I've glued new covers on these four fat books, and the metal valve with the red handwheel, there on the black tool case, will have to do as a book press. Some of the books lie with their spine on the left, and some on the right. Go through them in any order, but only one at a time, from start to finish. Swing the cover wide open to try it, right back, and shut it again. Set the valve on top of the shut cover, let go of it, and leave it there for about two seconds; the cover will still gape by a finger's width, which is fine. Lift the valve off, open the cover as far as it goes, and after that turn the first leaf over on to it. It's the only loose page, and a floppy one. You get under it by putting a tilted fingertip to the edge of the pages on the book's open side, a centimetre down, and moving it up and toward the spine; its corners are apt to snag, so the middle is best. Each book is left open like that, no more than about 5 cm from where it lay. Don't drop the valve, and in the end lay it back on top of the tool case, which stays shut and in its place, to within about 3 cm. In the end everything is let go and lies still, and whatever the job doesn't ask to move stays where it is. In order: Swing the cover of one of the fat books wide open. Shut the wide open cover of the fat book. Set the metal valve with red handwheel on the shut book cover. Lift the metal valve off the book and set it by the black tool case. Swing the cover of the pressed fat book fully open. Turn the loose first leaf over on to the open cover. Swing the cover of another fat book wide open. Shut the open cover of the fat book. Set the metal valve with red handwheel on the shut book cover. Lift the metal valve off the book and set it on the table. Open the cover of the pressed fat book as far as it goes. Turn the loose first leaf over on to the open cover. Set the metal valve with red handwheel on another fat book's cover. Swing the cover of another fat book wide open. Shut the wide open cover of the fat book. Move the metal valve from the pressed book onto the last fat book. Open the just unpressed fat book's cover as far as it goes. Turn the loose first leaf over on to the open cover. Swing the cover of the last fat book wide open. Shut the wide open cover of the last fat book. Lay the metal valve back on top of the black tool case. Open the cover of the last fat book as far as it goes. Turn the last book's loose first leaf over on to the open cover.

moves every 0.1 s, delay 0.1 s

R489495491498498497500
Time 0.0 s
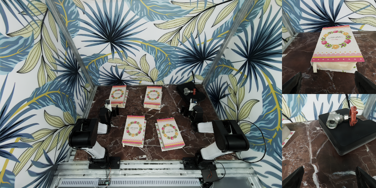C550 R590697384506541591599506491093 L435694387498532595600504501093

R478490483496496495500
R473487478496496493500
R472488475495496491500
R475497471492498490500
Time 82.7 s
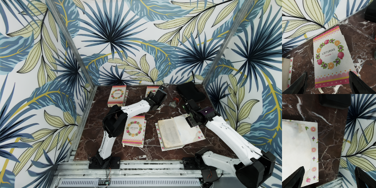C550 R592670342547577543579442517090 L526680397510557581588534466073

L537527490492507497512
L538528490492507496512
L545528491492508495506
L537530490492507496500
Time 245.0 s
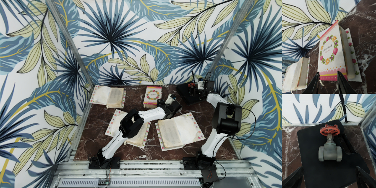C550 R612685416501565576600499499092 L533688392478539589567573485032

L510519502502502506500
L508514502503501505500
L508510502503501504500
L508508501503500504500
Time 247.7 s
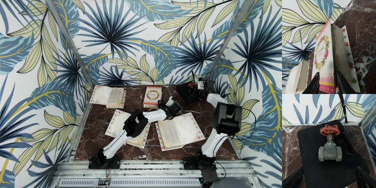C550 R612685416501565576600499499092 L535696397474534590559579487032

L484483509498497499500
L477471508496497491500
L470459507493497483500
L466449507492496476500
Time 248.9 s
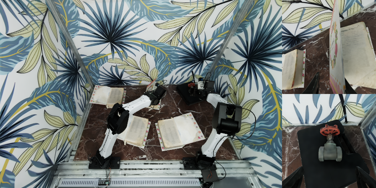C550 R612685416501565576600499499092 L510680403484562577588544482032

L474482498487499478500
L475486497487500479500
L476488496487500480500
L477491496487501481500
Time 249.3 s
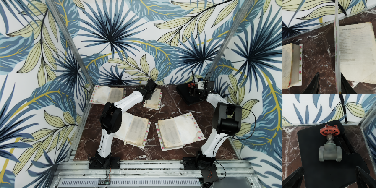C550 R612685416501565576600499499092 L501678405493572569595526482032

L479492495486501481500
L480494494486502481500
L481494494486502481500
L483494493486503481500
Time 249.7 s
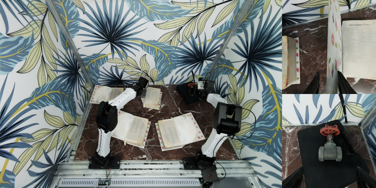C550 R612685416501565576600499499092 L492681407502581559598511481032

L485495493486503481500
L487496493486504481500
L489498493486504482500
L491501494486505482500
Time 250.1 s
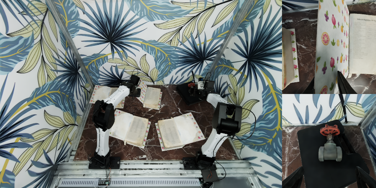C550 R612685416501565576600499499092 L484685407513587547598495483032

L493505496485506482500
L495513497483508482507
L496518496482509482507
L498520493481510483512
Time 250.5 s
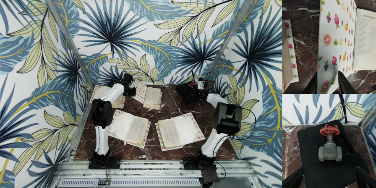C550 R612685416501565576600499499092 L478689408525590535597479484037

L500518492481510482509
L503515491482510483514
L503514490482510483509
L501500482486509485506
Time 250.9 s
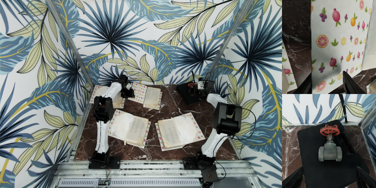C550 R612685416501565576600499499092 L475699409537591518593466484053

L498488474489507488500
L493477466492505491500
L491469462495504493500
L490457461497503496500
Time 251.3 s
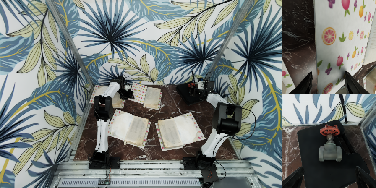C550 R612685416501565576600499499092 L473701405544589508589457483057

L492446467499502498500
L500436479503502502500
L505433484503501506500
L505447488503501504500
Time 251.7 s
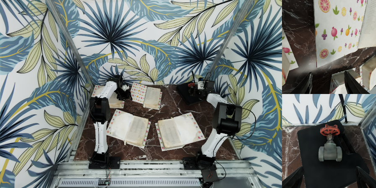C550 R612685416501565576600499499092 L470691398542591506590460483057

L505462486
L500480483497499500500
L499484487497499499500
L500483490498499498500
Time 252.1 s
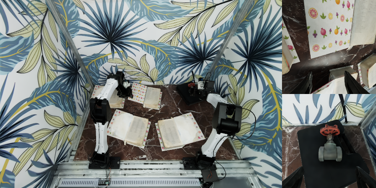C550 R612685416501565576600499499092 L472684398537592507591465480057

L501482492499499497500
L502482494500499496500
L502484496501499496500
L502487498501500497500
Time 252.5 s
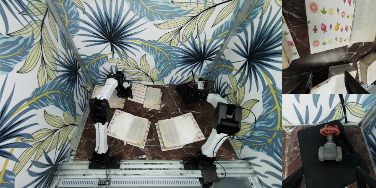C550 R612685416501565576600499499092 L472682396537593505592464481057

L502492500
L501498501
L500503500
L499503500
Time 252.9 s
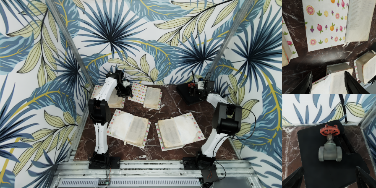C550 R612685416501565576600499499092 L472679395539592507591462481057

L499503500
L500503500
L500503500
L500503500
L500503500
L500503500
L500503500
R485498497498500505500 L491500494500498500512
R470495495497500511500 L481497489500496500512
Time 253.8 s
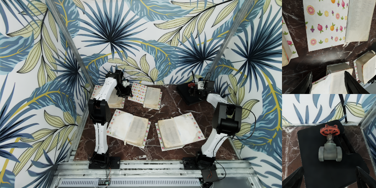C550 R612685416501565576600500499092 L472679395540592506591462481059

R464493492496500514500 L476493486501495500506
R454494493495499517500 L476484489505495500516
R452499493494499519500 L479482491506496499516
R457502494493500518500 L484486492505497500509
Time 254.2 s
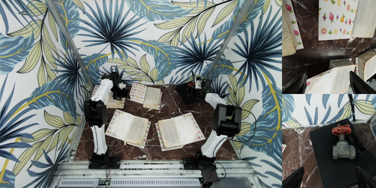C550 R602683414493566575599510500092 L465679390539592506592462488079

R456504495493500518500 L480488491503496500509
R455504497493501519500 L476488487502495500509
R458503499494501518500 L475487486502495500505
R456505501494500519500 L483488490503498500500
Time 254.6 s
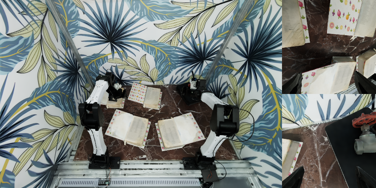C550 R588684413482568571596526499092 L458676386538592509592462493092

R456508503493500519500 L494492494
R459510504493500518500 L501497496
R456514506493500518500 L502500497
R455517508493500519500 L502499498
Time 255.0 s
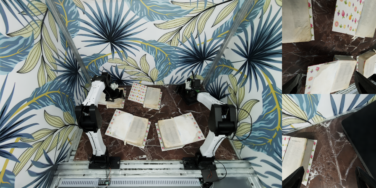C550 R576684412470568567591542498092 L454674385538592512593462495092

R459516509494500518500 L502499498
R457515511494500518500 L502498498
R456514512495500519500 L501498499
R458513512495500518500 L500497500
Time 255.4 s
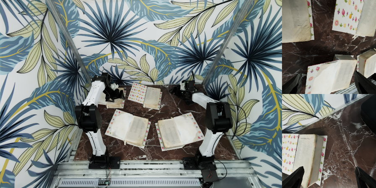C550 R563689413459566563583556495092 L454674384538592511593462494092

R456513512495500518500 L500498500
R458512512495500518500
R461510513496500517500
R471507511497500513500
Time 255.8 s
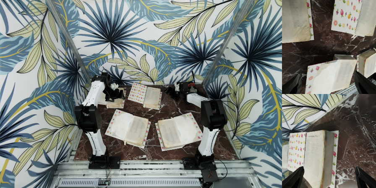C550 R551693414449562559573568491092 L454673384538592512592462493092

R476505510498500511500
R478504510499499510500
R478505509499499509500
R478508508498499508500
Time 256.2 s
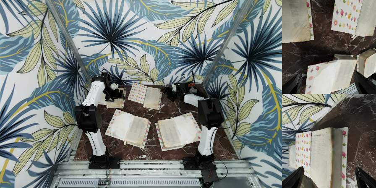C550 R545694415443558558565575489092 L454673384538592512592462493092

R481508506498499507500
R483507507498499506500
R485506507499499506500
R485507507499499506500
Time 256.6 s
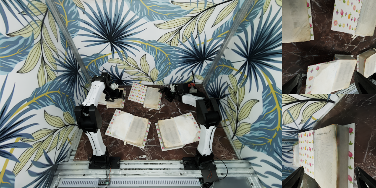C550 R540694416440555558561578488092 L454673384538592512592462493092

R485508506498499505500
R487508505498498504500
R490507505499498503500
R493506505
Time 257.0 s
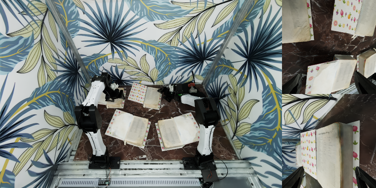C550 R538695416438554557558581487092 L454673384538592512592462493092

R494507504
R494508504
R495508504
R495508503
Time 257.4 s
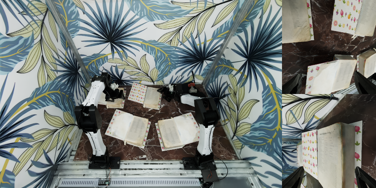C550 R537695417437552557557581488092 L454673384538592512592462493092

R496504502
R497500501
R499498501
hold
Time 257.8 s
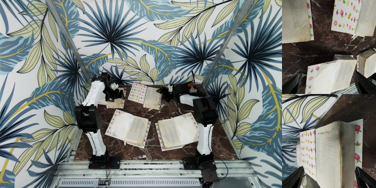C550 R536697417436553556557582488092 L454673384538592512592462493092

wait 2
R495500498
R490500496499499500500
R486500495
R485500494499499499500
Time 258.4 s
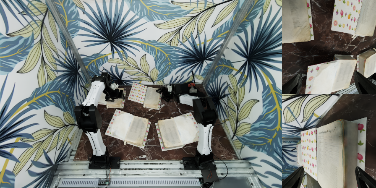C550 R534696417435552555556582489092 L454673384538592512592462493092

R488499496499499499500
R490499497
R491496497
R490494496
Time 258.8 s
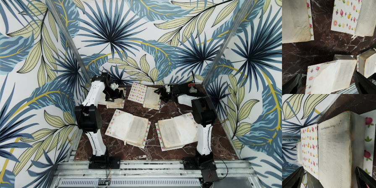C550 R531696416434553554557582489092 L454673384538592512592462493092

R488491494499498500500
R487487493
R485481495
R484475497
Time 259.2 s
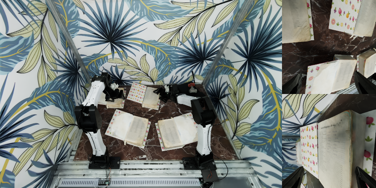C550 R529696415435554553558581488092 L454673384538592512592462493092

R479464501502499503500
R476455505503500504500
R470450508503502505500
R469451509502504504500
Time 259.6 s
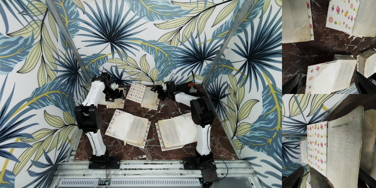C550 R521688416432551553555583491092 L454673384538592512592462493092

R467460509501505504500
R467473508500506503500
R475490506497506502500
R474502507496507501500
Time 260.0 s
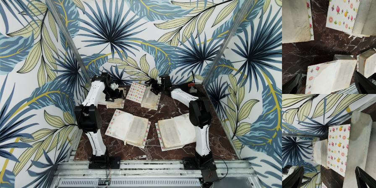C550 R508671419429542556549587496092 L454673384538592512592462493092

R473505508496508501500
R475503508498507501500
R471503508499507501500
R469504510500508501500
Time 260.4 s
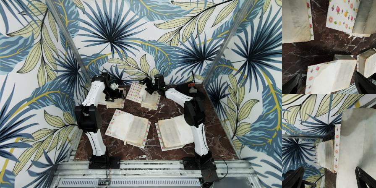C550 R497670421429541557546588494092 L454673384538592512592462493092

R473506512500508501500
R472513510500509501500
R476517511501509501500
R478517512502509501500
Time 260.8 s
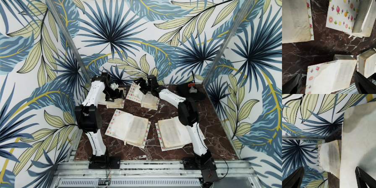C550 R485672422430539560544590493092 L454673384538592512592462493092

R486512510502508501500
R493487509502508501500
R497463509503508501500
R500462508503507501500
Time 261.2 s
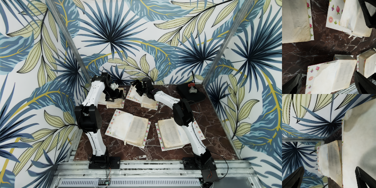C550 R478675424433538564543590492092 L454673384538592512592462493092

R503479504502505500500
R506506500497504497500
R507514500496503496500
R507513500496503496500
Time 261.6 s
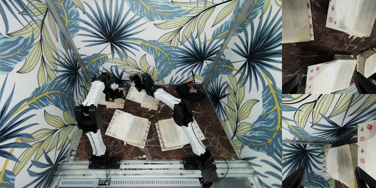C550 R477664425433532567539592495092 L454673384538592512592462493092

R506510500497503497500
R505509500498503497500
R504506500
R503503500
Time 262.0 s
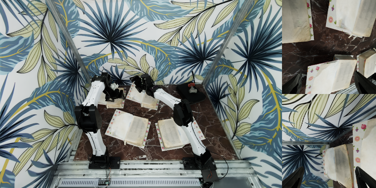C550 R478667425435536568542591492092 L454673384538592512592462493092

R501498499
R500496499
R499495499
R499493500
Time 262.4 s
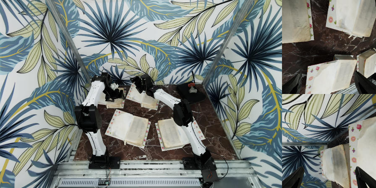C550 R479669425437537568543590490092 L454673384538592512592462493092

R499493500
R499493499
R499494500
R499494500
R499494500
R500494500
R499494500
R499494500
R499494500
R500494500
R500494500
R500494500
R500495500
R500495500
R500496500
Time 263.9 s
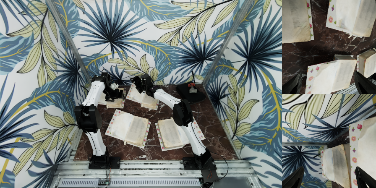C550 R479669425437537568543590491092 L454673384538592512592462493092

done
